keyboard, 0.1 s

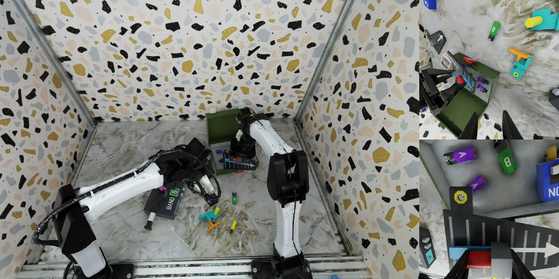R 117 764 529, -21 98 2, 97 21 -7, 44. L -5 682 398, 42 83 36, -78 53 -32, 25. Camera 884, 0 77 64, 100 0 0

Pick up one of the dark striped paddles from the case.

R> a1 r4 s4 k1 e1 j2 x11 L> d9 f1 w2 i1 l1 x1
